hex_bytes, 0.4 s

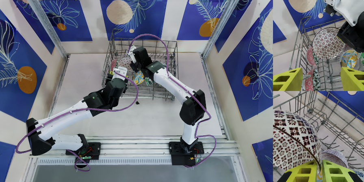R -14 687 613, -29 57 77, 81 -28 51, 4. L -96 618 460, 7 28 96, 96 25 -15, 45. Camera 960, -1 86 51, 100 1 0

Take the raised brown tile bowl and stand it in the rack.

8D889AA104596C747AFFF7C97C179C5237ED79F80F
